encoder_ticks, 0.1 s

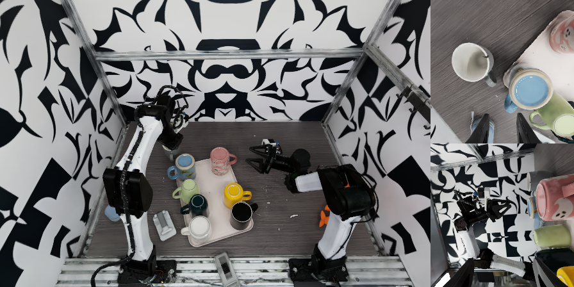R joints 11 110 44 75 -64 105, 375 -81 196, 27 96 8, -8 11 -99, 68. L joints -9 113 117 -77 1 25, 424 233 203, 25 -6 -97, -55 -83 -9, 33. Camera -119 64 893, 62 -1 -78, -1 -100 0
2173,3301,2548,2906,1326,3240,68,1950,3334,3376,1169,2055,2332,33

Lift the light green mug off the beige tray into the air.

2173,3301,2548,2906,1326,3240,68,1955,3244,3190,1162,2076,2604,56
